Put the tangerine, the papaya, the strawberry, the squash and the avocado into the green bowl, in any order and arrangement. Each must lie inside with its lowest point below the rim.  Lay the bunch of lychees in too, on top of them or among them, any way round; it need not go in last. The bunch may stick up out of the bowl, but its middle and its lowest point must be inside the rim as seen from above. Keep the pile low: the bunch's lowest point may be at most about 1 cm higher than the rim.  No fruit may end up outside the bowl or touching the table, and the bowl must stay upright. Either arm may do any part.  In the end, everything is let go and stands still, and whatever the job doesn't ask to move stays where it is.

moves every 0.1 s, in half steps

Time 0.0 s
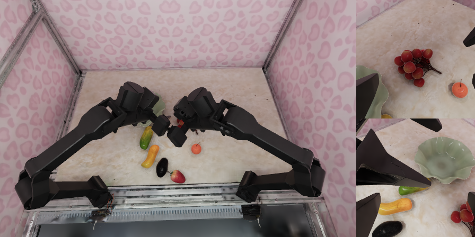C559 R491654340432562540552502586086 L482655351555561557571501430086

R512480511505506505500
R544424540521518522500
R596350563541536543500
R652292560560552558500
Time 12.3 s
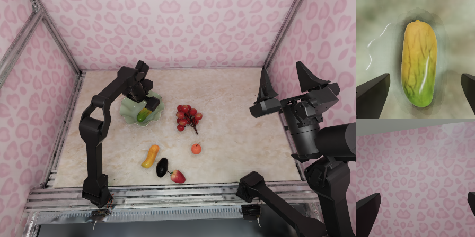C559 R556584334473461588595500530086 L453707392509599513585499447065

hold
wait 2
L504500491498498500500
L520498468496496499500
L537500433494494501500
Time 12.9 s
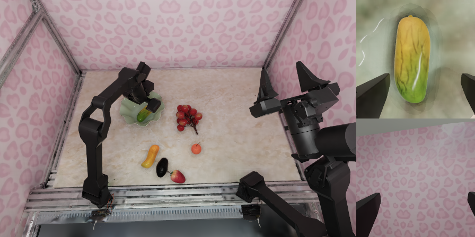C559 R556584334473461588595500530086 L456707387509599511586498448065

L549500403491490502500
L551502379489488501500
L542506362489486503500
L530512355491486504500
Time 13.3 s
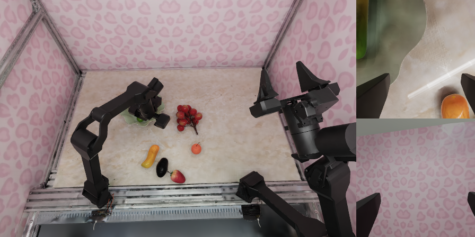C559 R556584334473461588595500530086 L466707362507600505589496456065

L517516358490488506500
L503518371492488506500
L494518389495488505500
L488516417497490505500
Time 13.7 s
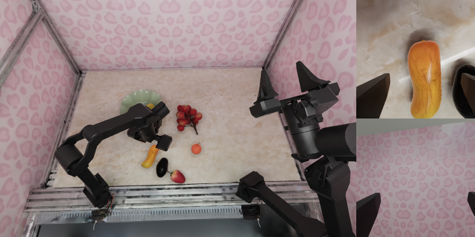C559 R556584334473461588595500530086 L466710338502600500593498463065

L490510450499494504500
L494504482
hold
hold
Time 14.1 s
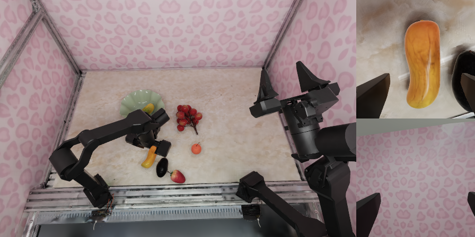C559 R556584334473461588595500530086 L465711334501600500594499465065

hold
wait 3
L501510506
L501520513
L498526516
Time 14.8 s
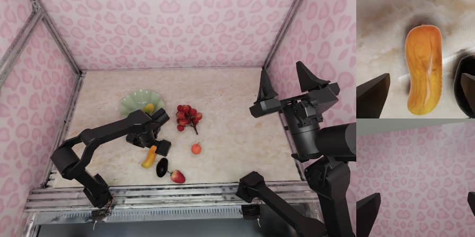C559 R556584334473461588595500530086 L465713335501600501594499465065

L500522510
L499522506
L500528500
L500530500
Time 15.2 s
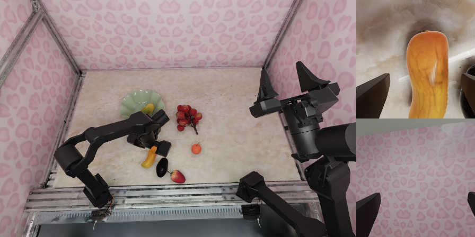C559 R556584334473461588595500530086 L465718336501600501594499465065

L502530500
L500526500
L500520500500500500494
L500514500500500500494
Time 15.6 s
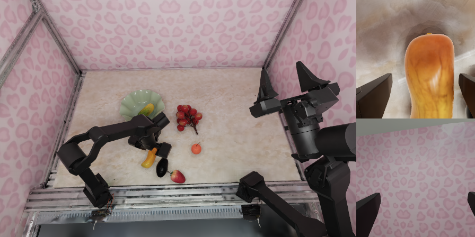C559 R556584334473461588595500530086 L465723336501600501594499465058

L500508500500500500463
L499506498498500500469
L500504498498500500478
L500504500500500500488
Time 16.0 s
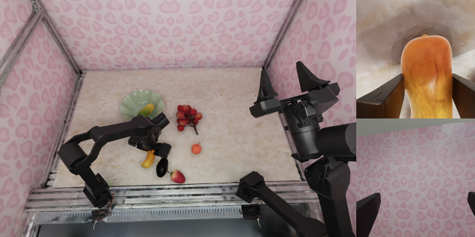C559 R556584334473461588595500530086 L465724336502600501594499465036

L500494502500500500489
L497484503500500500489
L499476506
L498472508
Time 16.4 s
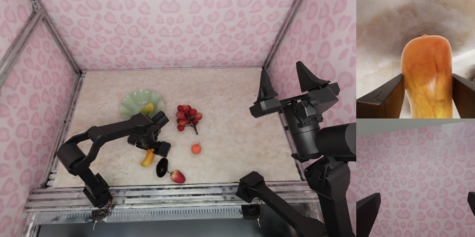C559 R556584334473461588595500530086 L465721337501600501594499465036

L498470508
L498470508
L498472508
L498470508
